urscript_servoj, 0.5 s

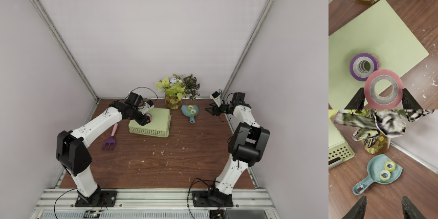R joints -22 116 96 -37 -50 -49, 505 -366 168, 61 58 -54, 69 -73 0, 51. L joints -28 108 96 -49 9 16, 406 63 165, 35 -36 -86, -72 -70 0, 53. Camera -53 -65 796, 65 1 -76, 0 -100 -1
servoj([-0.3910, 2.0194, 1.6682, -0.6374, -0.8650, -0.8601]) # right
rq_move(120) # right
servoj([-0.4951, 1.8870, 1.6762, -0.8534, 0.1565, 0.2716]) # left
rq_move(116) # left

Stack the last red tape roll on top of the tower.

rq_move(122) # right
servoj([-0.4311, 2.0411, 1.8326, -0.8594, 0.1832, 0.3263]) # left
rq_move(224) # left
